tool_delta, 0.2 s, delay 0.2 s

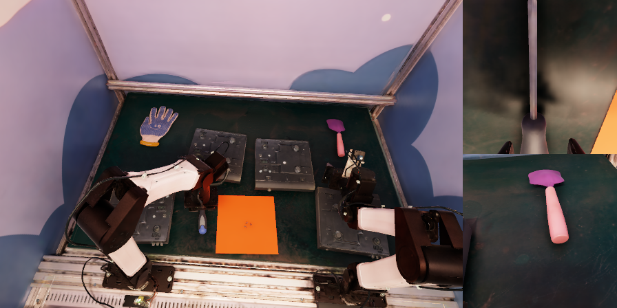R 401 768 443, 18 45 87, 98 1 -21, 98. L -82 815 317, 0 100 -2, 100 1 10, 38. Camera 851, 1 84 55, 100 -2 0

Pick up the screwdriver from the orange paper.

L502496517500501500499
